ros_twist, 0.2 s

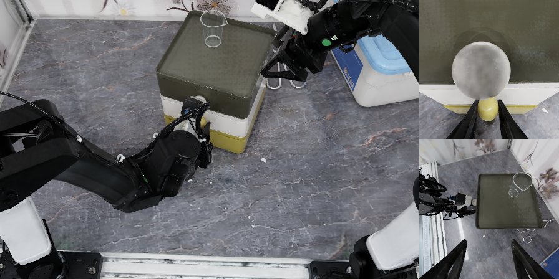R 314 -115 299, 21 63 -75, 94 -33 -2, 71. L 301 21 100, 91 -28 -31, -31 -95 -5, 33. Camera -146 -26 773, 52 3 -85, 4 -100 -1

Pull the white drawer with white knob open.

right_twist: {linear: {x: 0.000, y: 0.000, z: 0.000}, angular: {x: 0.00, y: 0.00, z: 0.00}}
right_gripper: {position: 0.070}
left_twist: {linear: {x: -0.005, y: -0.013, z: 0.003}, angular: {x: 0.01, y: 0.01, z: -0.01}}
left_gripper: {position: 0.046}
